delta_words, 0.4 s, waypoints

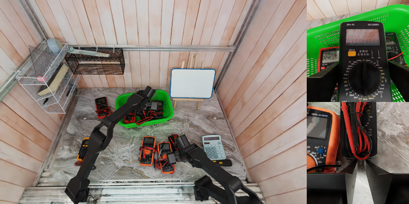R 160 882 312, -8 93 37, 97 -1 24, 14. L -67 788 609, -3 81 58, 99 9 -8, 77. Camera 907, 0 78 63, 100 0 0

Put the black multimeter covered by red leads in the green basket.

R left 4 up 1 away 20 tipaway 0 close 1 L right 0 tipaway 0 close 40
